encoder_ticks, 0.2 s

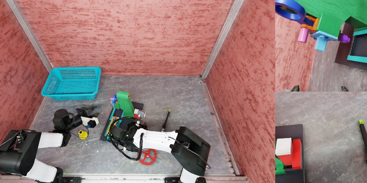R joints 62 98 60 -41 60 77, 276 -93 122, 81 -32 -48, -36 -93 1, 32. L joints -5 88 21 55 42 72, 343 161 136, 66 -73 -17, -43 -18 -89, 44. Camera -123 -66 882, 63 -1 -78, 0 -100 1
2759,3164,2728,1581,2728,2929,32,1994,3044,2285,2671,2522,2865,44

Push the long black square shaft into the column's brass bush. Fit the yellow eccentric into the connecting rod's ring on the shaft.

2740,3107,2629,1669,2698,2901,32,1989,2986,2268,2581,2486,2828,43
